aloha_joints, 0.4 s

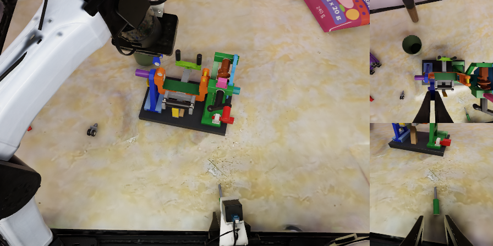R joints 104 98 41 -43 53 103, 77 -65 36, 80 10 -59, 12 -99 -1, 35. L joints -35 109 118 -74 -9 -21, 375 76 243, 44 -9 -90, -21 -98 0, 7. Camera -2 12 712, 41 1 -91, 1 -100 -1
[-0.608, 1.908, 2.058, -1.296, -0.157, -0.362, 0.08, 1.814, 1.706, 0.723, -0.751, 0.930, 1.797, 0.38]

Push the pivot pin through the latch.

[-0.608, 1.908, 2.058, -1.296, -0.157, -0.362, 0.00, 1.744, 1.711, 0.670, -0.609, 0.937, 1.685, 0.38]
